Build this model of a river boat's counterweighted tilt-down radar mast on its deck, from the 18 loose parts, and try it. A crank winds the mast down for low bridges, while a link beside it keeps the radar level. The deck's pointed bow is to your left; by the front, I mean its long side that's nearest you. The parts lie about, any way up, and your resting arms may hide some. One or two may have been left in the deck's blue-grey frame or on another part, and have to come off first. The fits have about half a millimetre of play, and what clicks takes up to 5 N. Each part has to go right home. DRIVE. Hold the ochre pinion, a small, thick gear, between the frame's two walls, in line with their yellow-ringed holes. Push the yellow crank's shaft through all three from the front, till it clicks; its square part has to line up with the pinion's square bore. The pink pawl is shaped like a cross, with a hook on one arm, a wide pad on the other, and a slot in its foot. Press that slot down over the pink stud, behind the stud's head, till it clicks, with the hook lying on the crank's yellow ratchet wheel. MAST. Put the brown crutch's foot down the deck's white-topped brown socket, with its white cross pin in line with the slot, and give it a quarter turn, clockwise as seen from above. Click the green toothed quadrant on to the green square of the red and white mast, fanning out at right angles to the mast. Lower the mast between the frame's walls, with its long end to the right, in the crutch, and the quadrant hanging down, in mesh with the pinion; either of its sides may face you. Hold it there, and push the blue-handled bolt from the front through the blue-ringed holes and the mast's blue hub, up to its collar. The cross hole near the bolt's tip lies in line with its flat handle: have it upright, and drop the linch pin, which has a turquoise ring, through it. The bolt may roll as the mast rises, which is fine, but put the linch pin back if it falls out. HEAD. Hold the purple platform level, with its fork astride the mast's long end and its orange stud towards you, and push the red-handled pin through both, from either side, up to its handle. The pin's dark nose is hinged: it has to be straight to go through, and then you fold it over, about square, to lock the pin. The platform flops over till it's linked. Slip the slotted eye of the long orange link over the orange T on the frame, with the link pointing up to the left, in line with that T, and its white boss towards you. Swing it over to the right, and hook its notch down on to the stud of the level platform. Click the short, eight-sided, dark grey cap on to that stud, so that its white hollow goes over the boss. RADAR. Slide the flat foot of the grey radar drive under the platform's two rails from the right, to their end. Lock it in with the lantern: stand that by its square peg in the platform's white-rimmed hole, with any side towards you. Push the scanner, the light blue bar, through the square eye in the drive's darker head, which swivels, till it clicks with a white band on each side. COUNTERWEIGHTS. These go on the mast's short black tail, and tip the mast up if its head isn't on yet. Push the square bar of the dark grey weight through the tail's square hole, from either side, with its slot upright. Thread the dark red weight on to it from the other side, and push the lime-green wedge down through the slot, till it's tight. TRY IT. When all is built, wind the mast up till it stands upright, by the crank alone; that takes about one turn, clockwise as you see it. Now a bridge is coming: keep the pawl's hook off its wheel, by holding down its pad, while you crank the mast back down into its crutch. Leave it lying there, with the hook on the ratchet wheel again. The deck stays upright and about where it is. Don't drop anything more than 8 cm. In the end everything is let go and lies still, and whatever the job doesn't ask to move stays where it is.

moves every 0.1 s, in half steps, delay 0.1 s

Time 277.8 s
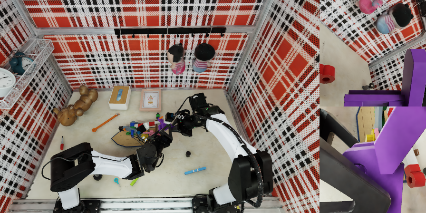C550 R513674359432572517505482598016 L509668357537502593552417481058

hold
hold
L500500500500500500460
L500500500500500500460
L500500500500500500460
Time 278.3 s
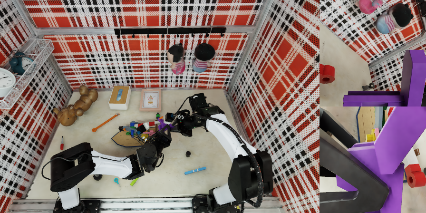C550 R513674359432572517505482598016 L509668357537502593552417481040

L500500500500500500462
L500500500500500500461
L498500501500500500461
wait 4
R503502500500500500522
R502500499500500500522
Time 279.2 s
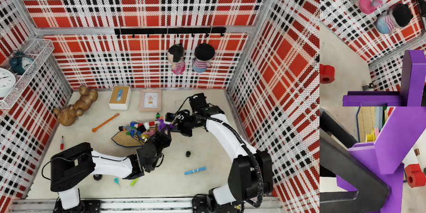C550 R513674359432572517505482598018 L509668357537502593552417481040

R499500498500500500518
hold
hold
hold
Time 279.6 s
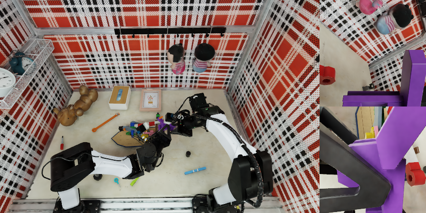C550 R513674359433572517505481598036 L508668358537502593552417481040

hold
R507490496
R516484497
R528470493
R535454489
R533432483495504507500
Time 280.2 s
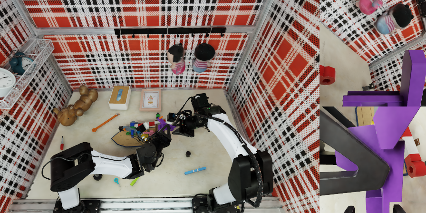C550 R517675359434574517507483598036 L508668358537502593552417481040

R526418475487510513500
R513406463463528528500
R502402452438544541500
R491402445416556552500 L492486491499504496490
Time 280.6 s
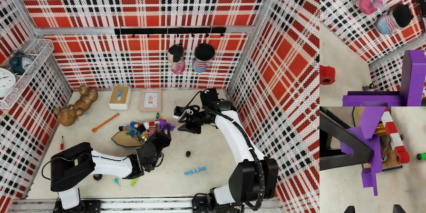C550 R522664358433571519517490598036 L508668358537502593552417481040

R485402442404564559500 L484474484498508488490
R484408440395566561522 L468446467494522471490
R484412440389566564522 L453412453490534451490
R484418443386562563512 L453390440484552430490
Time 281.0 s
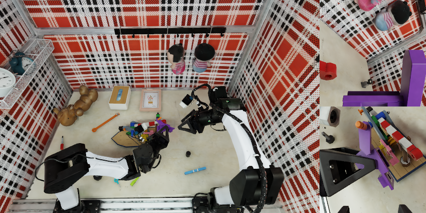C550 R522652350421559514546543578057 L505664353544501590545413479040

R487424446385558565500 L462386435478566417490
R488436451388552562500 L496410439471580418490
R489450455389546561500 L527432441468590420490
R489462465407534551500 L555450454468588430490
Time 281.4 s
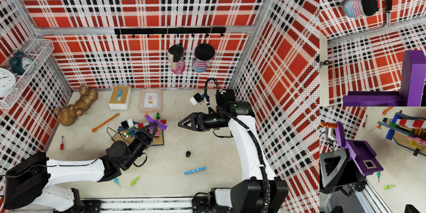C550 R522645344412545514547580537057 L498649347564489576507402480040

R491470474425524541500 L565458462471584441490
R493474485453514528500 L556468474479566455490
R495480491473506520500 L543460483486548465490
R495482494486502514500 L522448482496530470490
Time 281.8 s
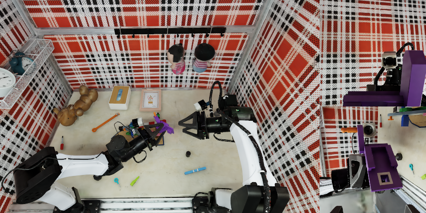C550 R521643341407535513535593501057 L507650345583484553482402499040

R496484495493500511500 L508448485501518476490
R496486495495500509500 L501456492502510480490
R497488497496500508500 L499464498503504485490
R499490496498500507500 L497468503501502486490
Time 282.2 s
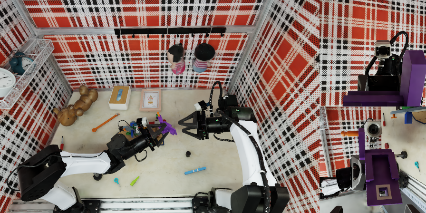C550 R521642340406532512532595497057 L509648343587479545476403503040

R500492497 L497468503503502487490
R500496497 L495472504502500490490
L497480503502500493490
L498492501
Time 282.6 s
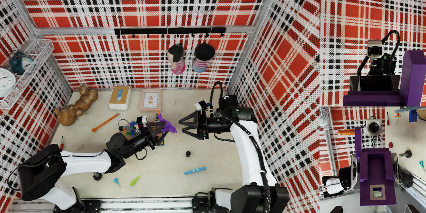C550 R521641340405530512530595496057 L509644343586475544471404502040

hold
hold
hold
hold
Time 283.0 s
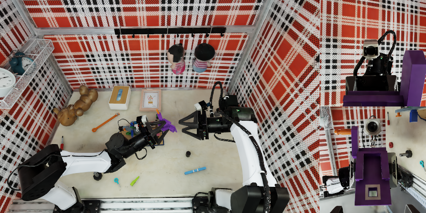C550 R521641340405530512530595496057 L509643343586474544470405502040

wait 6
R491502502
R483504501
R474506503
R471506509503500500500
R472506516
